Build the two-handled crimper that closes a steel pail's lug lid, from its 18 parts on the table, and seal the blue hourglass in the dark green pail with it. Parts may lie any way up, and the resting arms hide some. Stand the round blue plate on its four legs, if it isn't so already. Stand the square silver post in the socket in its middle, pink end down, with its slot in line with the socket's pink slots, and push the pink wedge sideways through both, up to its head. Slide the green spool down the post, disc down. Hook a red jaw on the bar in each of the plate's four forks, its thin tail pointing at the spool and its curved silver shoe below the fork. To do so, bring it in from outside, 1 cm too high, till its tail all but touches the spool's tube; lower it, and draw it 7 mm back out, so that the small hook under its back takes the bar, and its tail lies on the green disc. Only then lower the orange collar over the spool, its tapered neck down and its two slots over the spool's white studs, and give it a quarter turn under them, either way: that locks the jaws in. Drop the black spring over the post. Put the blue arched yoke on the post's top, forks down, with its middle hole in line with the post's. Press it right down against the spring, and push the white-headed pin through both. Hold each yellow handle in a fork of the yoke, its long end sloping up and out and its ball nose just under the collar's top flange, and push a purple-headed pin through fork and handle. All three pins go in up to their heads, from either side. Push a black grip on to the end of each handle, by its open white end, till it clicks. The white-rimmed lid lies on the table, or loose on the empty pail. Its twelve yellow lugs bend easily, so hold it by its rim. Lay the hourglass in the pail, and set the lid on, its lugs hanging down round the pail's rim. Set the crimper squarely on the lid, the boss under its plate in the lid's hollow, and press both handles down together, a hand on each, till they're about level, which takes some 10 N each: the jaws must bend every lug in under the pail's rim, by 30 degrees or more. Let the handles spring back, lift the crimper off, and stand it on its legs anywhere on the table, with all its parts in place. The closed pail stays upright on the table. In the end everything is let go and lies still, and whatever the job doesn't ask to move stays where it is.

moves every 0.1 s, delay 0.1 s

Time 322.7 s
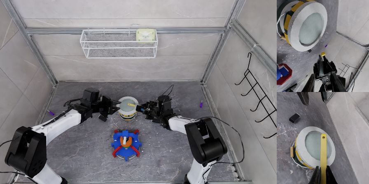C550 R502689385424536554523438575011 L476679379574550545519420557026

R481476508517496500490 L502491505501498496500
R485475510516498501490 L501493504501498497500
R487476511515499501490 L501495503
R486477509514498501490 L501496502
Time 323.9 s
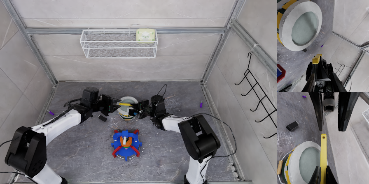C550 R491684385418526550513422561011 L476676381575547547514419557026

R496484507506501502490
R497484507505501502490
R497484507505501502490
R497487505504501502490
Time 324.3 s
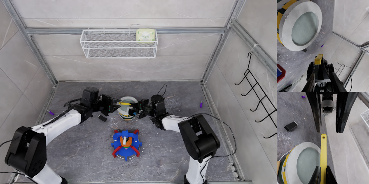C550 R490682386418525551513421559011 L476676381575547547514419557026

R498492503503501501490
R500496502
R501498502
R501499502
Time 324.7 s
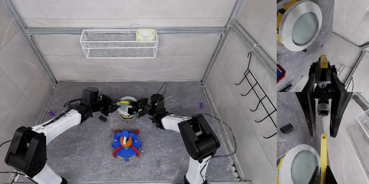C550 R489680387417522551514419557011 L476676381574547548514419557026

hold
hold
hold
hold
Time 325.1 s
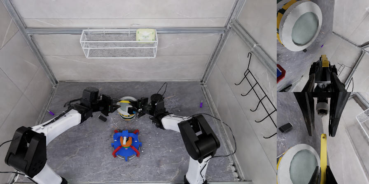C550 R489680387418522552514419557011 L476676381574547548514419557026

hold
L507502504
L513505508501501499500
L515507511
L517513511
L513514509
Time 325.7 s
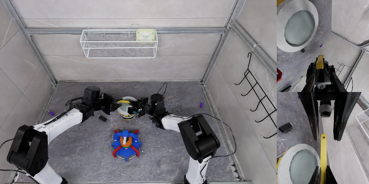C550 R489680387418522552514419557011 L479676383575546548515418555026

L511510508
L510508508
L510507509
L511509509
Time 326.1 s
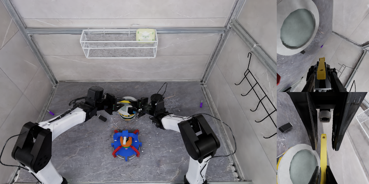C550 R489680387418522552514419557011 L482677384575546547515418555026

L510511508
L509510506
L506509505
L504507505
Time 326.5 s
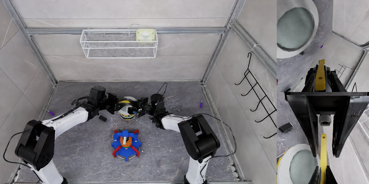C550 R489680387418522552514419557011 L484678385575546547515418555026

L504506505
L504507504
L503508504
L503508502
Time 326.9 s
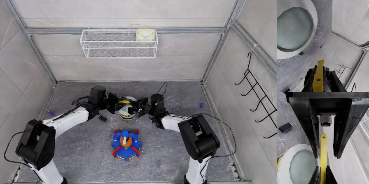C550 R489680387418522552514419557011 L484679386575546548515418555026

L502504501
hold
hold
hold
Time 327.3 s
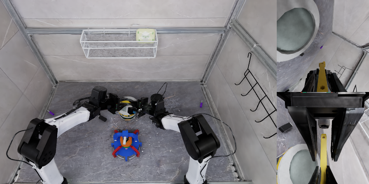C550 R489680387418522552514419557011 L485680387575546548514418556026

hold
hold
L499501500500501500495
L500501499500501500495
L500501499500501500495
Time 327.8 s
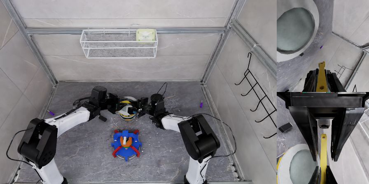C550 R489680387418522552514419557011 L485680387575546548514418556023

L500501499500501500495
L500501500500501500495
L500501500500501500495
L500501499500501500495
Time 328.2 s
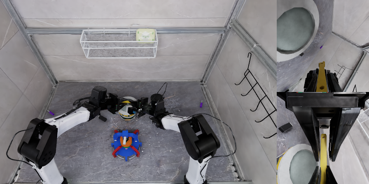C550 R489680387418522552514419557011 L485680387575546548514418556016

L500500499500501500495
L500500499500500500495
L500500499500500500495
L500500499500500500495
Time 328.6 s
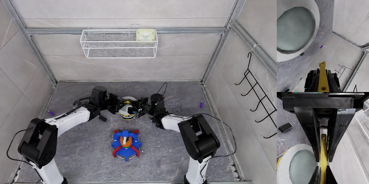C550 R489680387418522552514419556011 L485680386575546547514419556011

L499500500500500500495
L500500500500500500507
hold
hold
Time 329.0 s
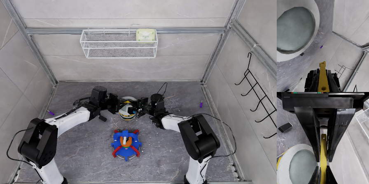C550 R489680387418522552514419556011 L485680386575546547514418556010

hold
hold
R500500499500500500514 L500500500500500500490
R501500499500500500513
R501501499500500500511
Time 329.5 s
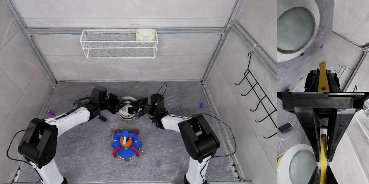C550 R489680387418522552514419556017 L485680386576546547514418556010

hold
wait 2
R513497492
R525495485
R537495485497505502500 L486504506499494506491
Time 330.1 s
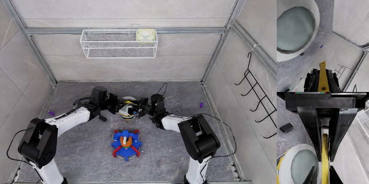C550 R490680386418523552514419557023 L485680386576546547514419556010

R545494491495510504500 L472508512497488511491
R531496497496508503500 L473507512497488511491
R528501502494511505500 L464504506499490513491
R529503505492513506500 L458501498501492514491
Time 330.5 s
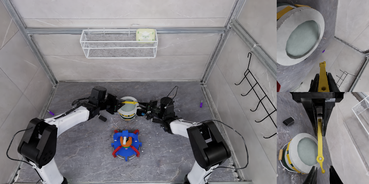C550 R502680383421523557520422559023 L481683388569552550516421559010

R529504505492514506500 L461498494501494513491
R530500508493515506500 L460495483504498511491
R529498508494515506500 L462497474505503510491
R531499508494516506500 L460501465506506510491
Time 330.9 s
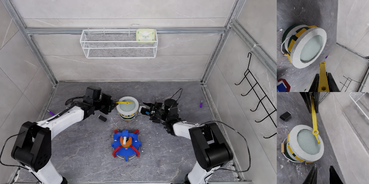C550 R510683384427526564530429563023 L470684387561558554522422558010

R525499507496513505500 L471499474505505508491
R525499507495513505500 L475498472506507507491
R527500507495514505500 L476500468506509507491
R532501508493516505500 L470504461506510507491
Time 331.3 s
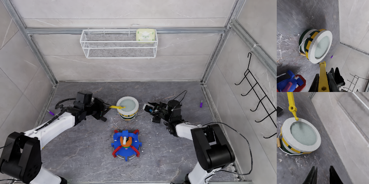C550 R517685386434527570541435564023 L461684379559559555531421553011

R525501506495513504500 L476501470505507506491
R525502505494513504500 L480502469506508505491
R527505504493514504500 L482506465507510506491
R532507505491516505500 L477511458507510507491
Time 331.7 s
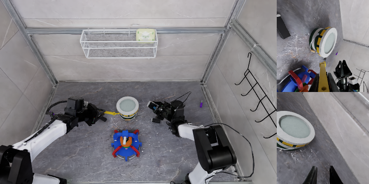C550 R523685388440528575550439562023 L454685371559559554538420546011

R526505504493513504500 L482505469506508505491
R526506504492513504500 L485506469507509505491
R528508503492514504500 L486511466507510505491
R533508504491516505500 L482517457507510506491
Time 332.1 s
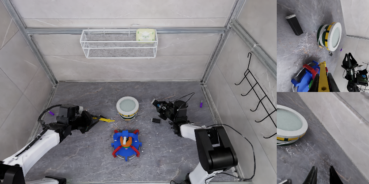C550 R531687390449531580560446559023 L447688361560559554546419536011

R526506503493513504500 L487511467506508505491
R529507503491514505500 L493508466509511504491
R533508504490516505500 L497510462511513504491
R532507505491515505500 L497511462509512503491
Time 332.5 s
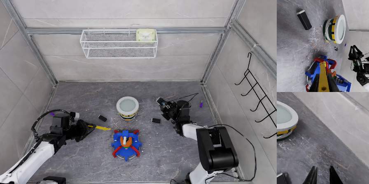C550 R539690392458536583569454555023 L443691350562558554553419526011

R537506507490518506500 L508498465512515500491
R540506509489520507500 L518487470514517498491
R546506511488523507500 L517490476510514498491
R549509511487524508500 L512495484505509498491
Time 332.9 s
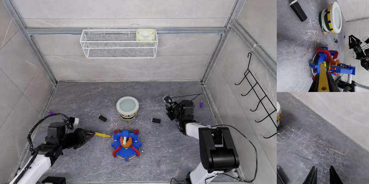C550 R549693393470543585580464547023 L444690342568551553556417508011

R549513510485524508500 L505501491501505499491
R549518509484524508500 L502504493
R549521508483524508500 L502504494
R548522506483524508500 L502505494
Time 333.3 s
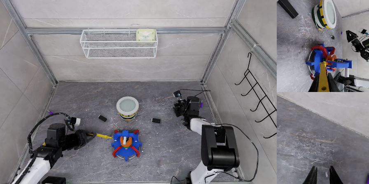C550 R563695398485551585592475531023 L446689340571548551555417502011

R548522505483525509500 L501504495
R548521505483525509500 L500502497
R549521504483525509505
R549522503482524508505
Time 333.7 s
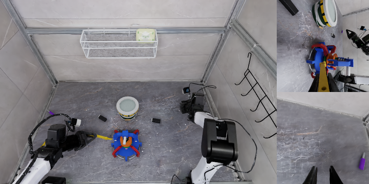C550 R577699401499562579598486512024 L447690339572548550555417502011

R548522501482524508500
R547523500482524508500
R532519496486518506500
R529519494486516506500
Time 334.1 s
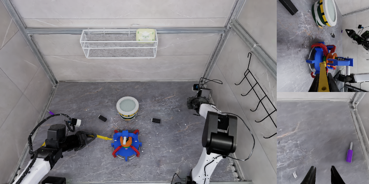C550 R591703405510572569599495491027 L447690338572548550555417501011

R527518494486515506500
R529515498487515505500
R523513496490512503500
R518513493490510503500
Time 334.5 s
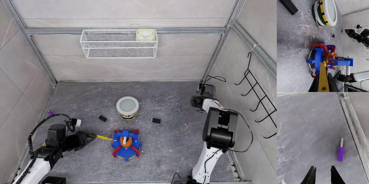C550 R599706406514578561598499478027 L447690338572548549555417501011

R516513493491509503500
R517511496492509502500
R517510495492509502500
R516509495493508501500
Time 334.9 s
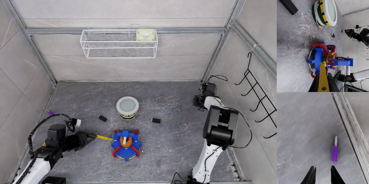C550 R603708406516582555596501471027 L447690338572548549555417501011

R515509496493507501500
R515509495493507501500
R515510495493507501500
R512509494494505500500
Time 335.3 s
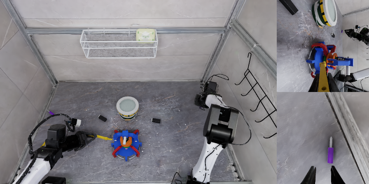C550 R606708407517584552594502466027 L447690338572548549555417501011

R508508494495504500500
R506507494495503500500
R506505496496502499500
R506505496496502499500
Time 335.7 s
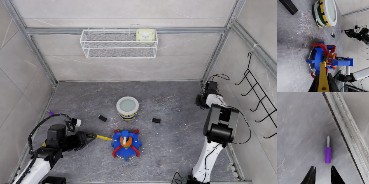C550 R607709406517585550593502464027 L447690338572548549555417501011

R506505496497502499500
R505505496497502499500
R504503497
R502502499
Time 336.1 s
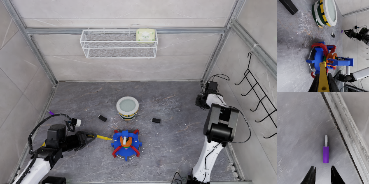C550 R608710406518586547593501463027 L447690338572548549555417501011

hold
hold
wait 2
R502507504
R504512506
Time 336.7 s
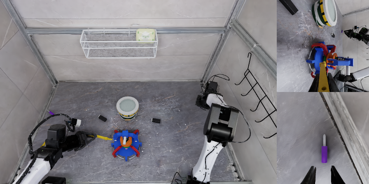C550 R608711405519587546592500462027 L447690338572548549555417501010

R505516508
R505514508
R505508509
R504503510504499499500
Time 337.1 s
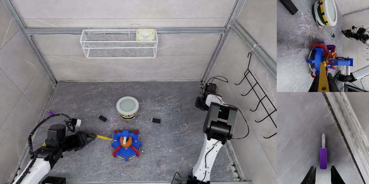C550 R609717406518588544592500462027 L447690338572548549555417501010

R504501511504499499500
R504503511504499499500
R504504510503499499500
R503505509
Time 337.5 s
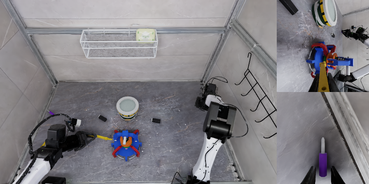C550 R610719408519587545592500461027 L447690338572548549555417501010

R502502507
R502500506
R501500504
R501500504
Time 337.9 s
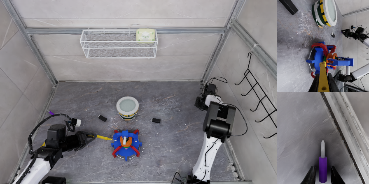C550 R610719409519587545592500461027 L447690338572548549555417501010

R501500504
R501500504
R500500503
hold
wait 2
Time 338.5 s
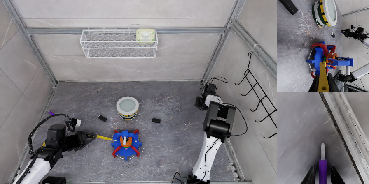C550 R611719410520586546592500461027 L447690338572548549555417501010

hold
hold
R500501499500500500495
R500501499500500500495
R500501499500500500495
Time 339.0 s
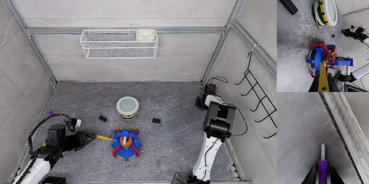C550 R611719410520586547592500462024 L447690338572548549555417501010

R500501498500500500495
R500501498499500500495
R499502498499500501495
R499502498499500501495
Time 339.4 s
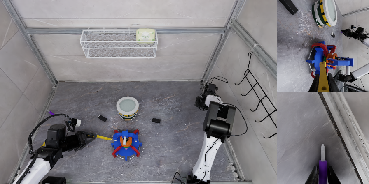C550 R611719410520586547592500462017 L447690338572548549555417501010

R499502498499500501495
R499501498499500501495
R499502498499500501495
R499502498499500501495
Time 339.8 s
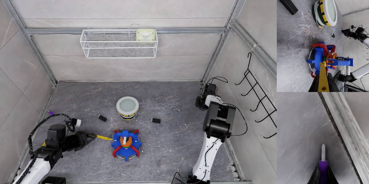C550 R611719410520586547592500462013 L447690338572548549555417501010

R499501498499500500495
R499501498499500500507
R499501498
R499501498
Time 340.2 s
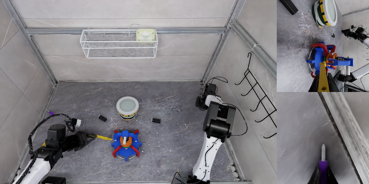C550 R611719410520586547592500462012 L447690338572548549555417501010

R499501498
R499501498
R499501498
R499501498
R499501498
R499501498
R499501498
R498501498
R498501498
R499501498
R496486497499500501490
R493471496
R482467489500498501490
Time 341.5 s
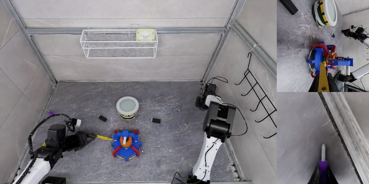C550 R611719409519587546592500462012 L447690338572548549555417501010

R474463485502498500490
R466460486506497499490
R475464498508498499490
R478465500509499499490
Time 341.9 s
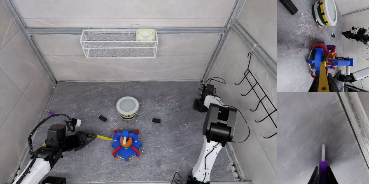C550 R602715400515590541594500465012 L447690338572548549555417501010

R478467498509499499490
R471466491508499499490
R479466500510500499490
R478464501510500499490
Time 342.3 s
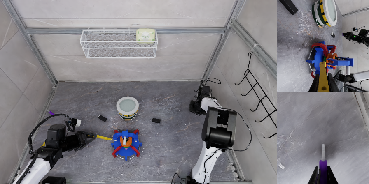C550 R593712394513590541595501468012 L447690338572548549555417501010

R477467497510500499490
R471467491509499499490
R478469498509500499490
R478467499509500499490
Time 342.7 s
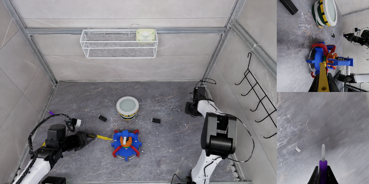C550 R584707389511590542596502471012 L447690338572548549555417501010

R477469496509501499490
R471470488507500499490
R477472495508500500490
R478471496508501500490
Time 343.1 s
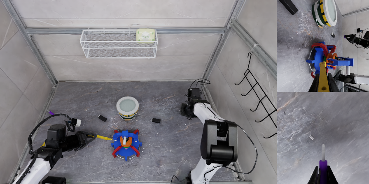C550 R575703383509589544597502474012 L447690338572548549555417501010

R477472493508501500490
R472471487507501500490
R477473494508500500490
R478473495508501501490
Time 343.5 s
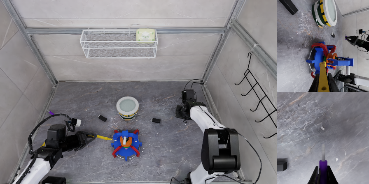C550 R566699377508589545597503477012 L447690338572548549555417501010

R477474492507502501490
R471473487507501501490
R477474493507501501490
R478474492507502501490
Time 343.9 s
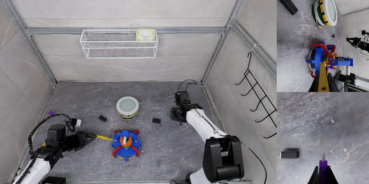C550 R557695372506589546598504480012 L447690338572548549555417501010

R476476490507502501490
R470473486507501501490
R477475492507501501490
R479475492507503502490
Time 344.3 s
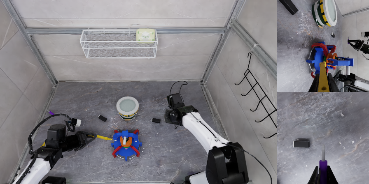C550 R548691366504589546599504483012 L447690338572548549555417501010

R477475491507503502490
R469471488508502502490
R476472494509502503490
R478470495509503503490
